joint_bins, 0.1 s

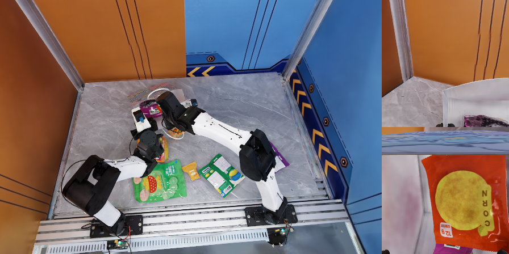R joints 48 121 105 -26 17 107, 425 95 188, 70 33 -63, -59 -24 -77, 84. L joints -36 94 35 64 -61 4, 385 207 217, 90 43 5, 43 -90 0, 3. Camera -125 19 954, 51 -3 -86, -7 -100 -1

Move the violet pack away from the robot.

130 117 120 123 129 130 233 128 128 128 128 128 128 0
